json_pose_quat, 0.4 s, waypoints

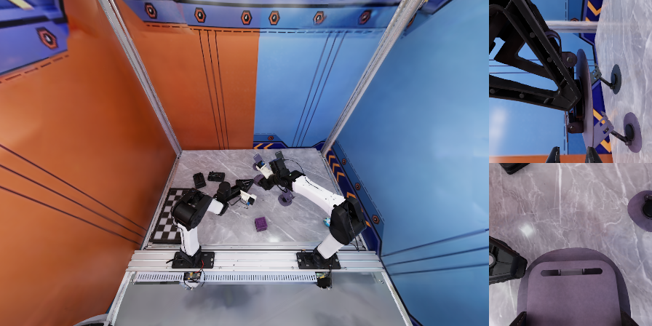R 372 -50 152, 46 43 -77, 70 -72 2, 59. L 369 17 142, 57 -82 -3, -3 2 -100, 18. Camera -114 55 885, 64 0 -76, 0 -100 0
{"right": {"position": [0.372, -0.050, 0.152], "rotation": [0.119, -0.871, -0.358, -0.314], "gripper": 0.059}, "left": {"position": [0.369, 0.017, 0.142], "rotation": [0.206, -0.221, 0.684, -0.665], "gripper": 0.018}}

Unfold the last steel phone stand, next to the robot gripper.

{"right": {"position": [0.360, -0.038, 0.166], "rotation": [0.141, -0.859, -0.370, -0.325], "gripper": 0.042}, "left": {"position": [0.370, 0.017, 0.146], "rotation": [0.206, -0.214, 0.681, -0.669]}}
